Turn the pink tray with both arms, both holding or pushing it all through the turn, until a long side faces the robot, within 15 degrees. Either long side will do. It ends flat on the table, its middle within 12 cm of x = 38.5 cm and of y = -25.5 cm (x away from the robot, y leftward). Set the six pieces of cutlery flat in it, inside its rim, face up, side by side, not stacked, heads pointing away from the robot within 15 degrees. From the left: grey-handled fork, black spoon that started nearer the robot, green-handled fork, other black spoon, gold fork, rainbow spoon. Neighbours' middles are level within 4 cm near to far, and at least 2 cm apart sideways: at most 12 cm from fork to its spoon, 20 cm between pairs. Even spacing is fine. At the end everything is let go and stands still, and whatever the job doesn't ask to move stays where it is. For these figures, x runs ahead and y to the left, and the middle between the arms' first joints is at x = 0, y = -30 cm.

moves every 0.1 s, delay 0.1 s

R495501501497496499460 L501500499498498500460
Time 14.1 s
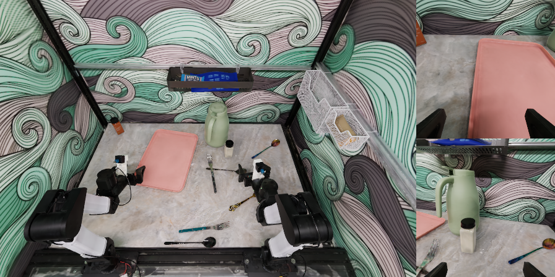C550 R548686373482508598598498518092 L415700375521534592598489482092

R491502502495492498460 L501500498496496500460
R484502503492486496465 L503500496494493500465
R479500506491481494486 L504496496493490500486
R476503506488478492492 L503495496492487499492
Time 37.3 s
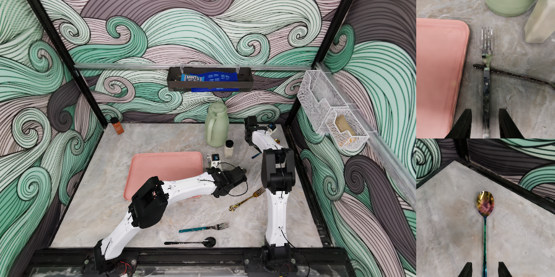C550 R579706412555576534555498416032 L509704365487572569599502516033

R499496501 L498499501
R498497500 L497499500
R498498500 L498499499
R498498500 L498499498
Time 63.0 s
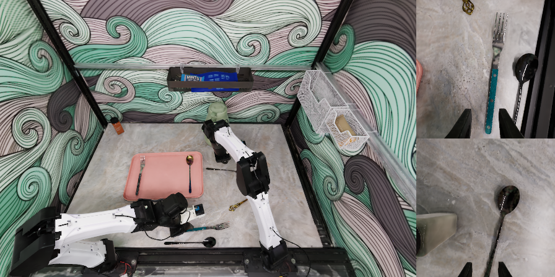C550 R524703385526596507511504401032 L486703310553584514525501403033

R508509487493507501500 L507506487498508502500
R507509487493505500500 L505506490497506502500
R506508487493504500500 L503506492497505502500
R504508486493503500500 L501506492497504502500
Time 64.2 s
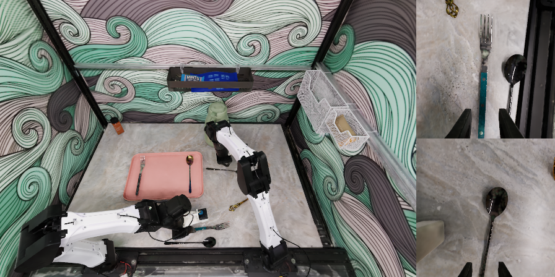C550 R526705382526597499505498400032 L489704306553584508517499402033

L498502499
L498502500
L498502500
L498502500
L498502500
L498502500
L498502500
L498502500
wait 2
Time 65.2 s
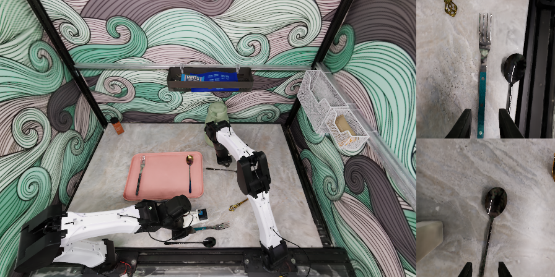C550 R526705382526596499505498400032 L489704306553585508517499402033

hold
hold
L507507503501501500500
L514515505501502500500
L520522507
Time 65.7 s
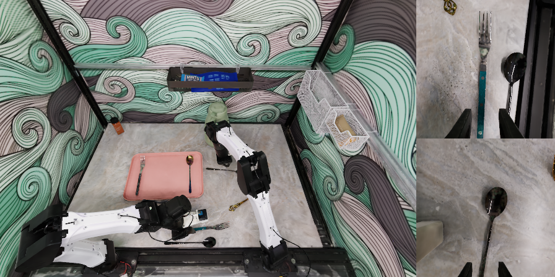C550 R526705382526597499505498400032 L489705306552585508517498401033

L523521508501503499500
L524514508502503496500
L524506508502503495500
L523501507503503494500
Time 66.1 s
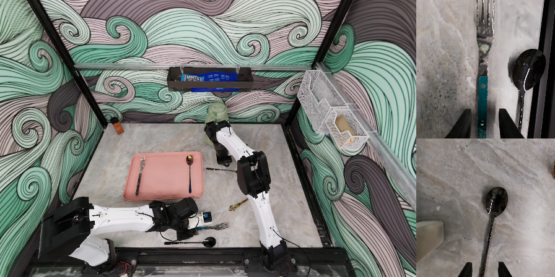C550 R526705382526597499505498400033 L491715307548588506516498401033

L520500506502503494500
L519499506502502494500
L517498505502502494500
L515498505502502495500
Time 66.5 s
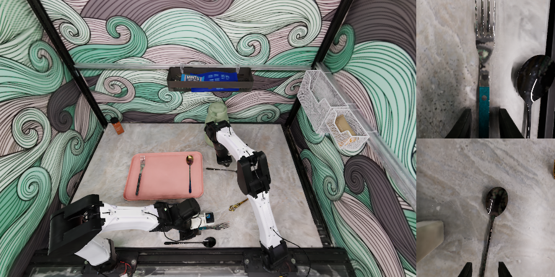C550 R526705382526597499505498400033 L494718308549587505514498401033

L513499504502501495500
L511501503501501496500
L509503503501501497500
L507503502
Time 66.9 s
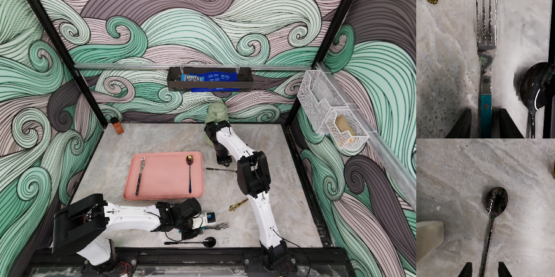C550 R526705382526597499505498400033 L496719309551586506514499401033

L506502501
L504502500
L503502500
L503502500
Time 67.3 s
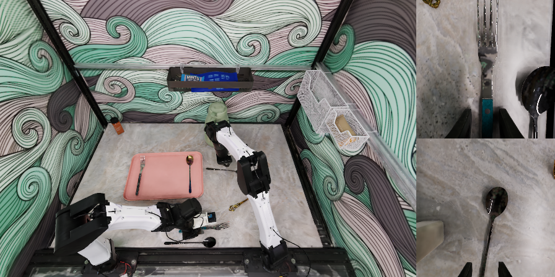C550 R526705382526597499505498400033 L497719309552585506513499401033

L503502500
L502502500
L501502499
L500502499
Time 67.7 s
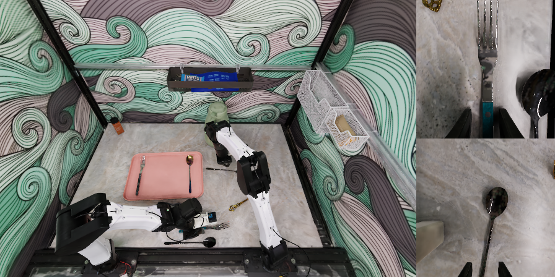C550 R526705382526597499505498400033 L497719309553585507513500401033

L499502499
L498502499
L498502499
L498502499499500501467
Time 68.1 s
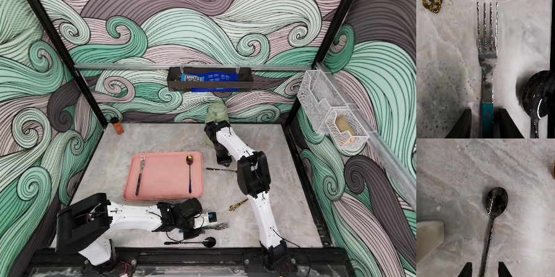C550 R526705382526597499505498400033 L498719309553584507513500401033

L498502499499500501467
L498502499499500501487
L497502498499500501490
L498502499499500501490
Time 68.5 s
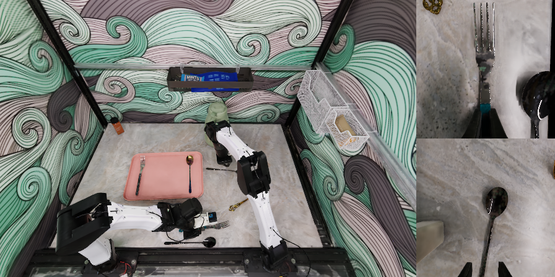C550 R526705382526597499505498400033 L498719309553584507513500401011

L498502499499500501490
L498490499
L498478499
L497465500
L498454502501498500490
L497443512502493497490
L495438521503489495491
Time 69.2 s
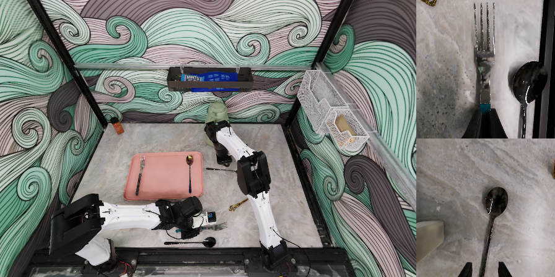C550 R526705382526597499505498400033 L495714308548588503512497401011

L485450531504482495491
L477462539504476496491
L482475532504479497491
L481481533504478497491
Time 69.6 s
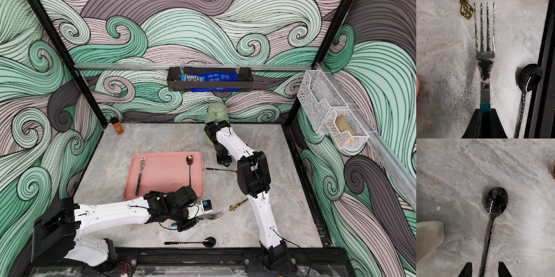C550 R526705382526597499505498400033 L490703314548587510526497403011

L479484536504476496491
L484483532505480495491
L480483536506477495490
L479484537506476495490
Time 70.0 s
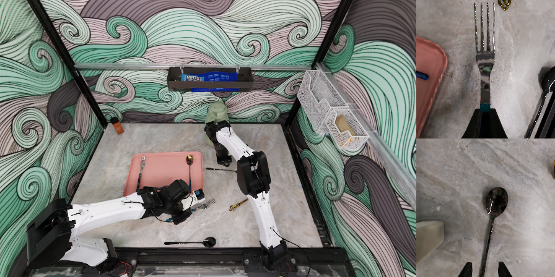C550 R526705382526597499505498400033 L484703322544588518543497410011

L484484531506480495490
L481484536506478495490
L479483538507476495491
L483483532507480495490
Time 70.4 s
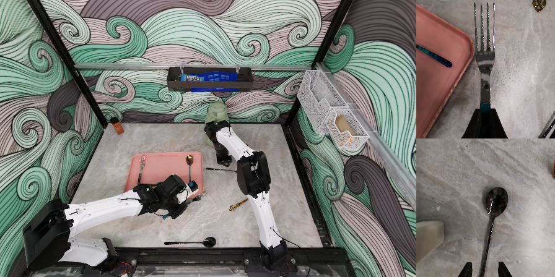C550 R526705382526597499505498400033 L478703329539588526559497419011

L479483536507478496490
L478482538507476496490
L482482532507480496490
L479482537508477496490
